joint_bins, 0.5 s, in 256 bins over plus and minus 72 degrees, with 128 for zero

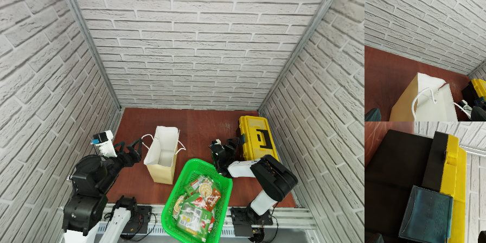R joints 36 98 32 35 78 -73, 346 -263 126, 71 -69 -11, 23 8 97, 88. L joints -6 29 65 -47 9 -27, 188 255 391, 94 -25 -21, -13 -87 47, 88. Camera -99 60 890, 63 0 -78, 2 -100 2

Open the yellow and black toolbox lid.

119 125 126 132 122 121 255 128 128 128 128 128 128 255
